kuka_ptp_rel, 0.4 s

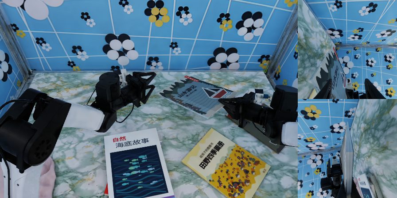R joints -10 92 40 26 -54 73, 403 -239 161, 67 69 -25, -23 -13 -96, 4. L joints -26 118 66 50 21 -88, 484 -7 180, 67 -74 -7, 4 -6 100, 54. Camera -101 12 716, 68 -1 -73, -1 -100 0

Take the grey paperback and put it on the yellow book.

R: PTP_REL {A1 -3.85, A2 -3.31, A3 2.47, A4 -15.68, A5 -1.56, A6 -10.34}
R: GRIP(0.0)
L: PTP_REL {A1 -2.02, A2 6.17, A3 10.11, A4 -8.71, A5 -1.54, A6 1.32}
L: GRIP(59.6)
